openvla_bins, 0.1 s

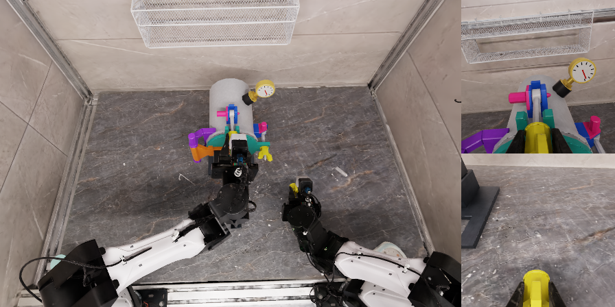R 195 114 800, -3 -61 79, 100 -3 1, 21. L 6 -33 629, -2 -90 43, 100 2 9, 22. Camera 838, 0 -45 -89

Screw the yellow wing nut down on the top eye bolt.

128 128 128 128 128 128 28 128 128 128 127 91 146 28
